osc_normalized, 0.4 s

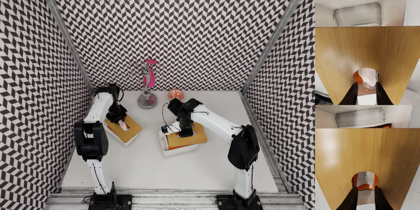R 306 -57 129, 7 -2 -100, 99 12 6, 28. L 382 291 133, 1 -7 -100, 69 -72 6, 28. Camera -118 69 890, 63 1 -77, 0 -100 -1

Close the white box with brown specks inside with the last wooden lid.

[0.032, 0.138, -0.070, -0.001, 0.002, 0.049, 0.18, 0.121, 0.081, -0.074, 0.004, 0.011, 0.044, 0.18]
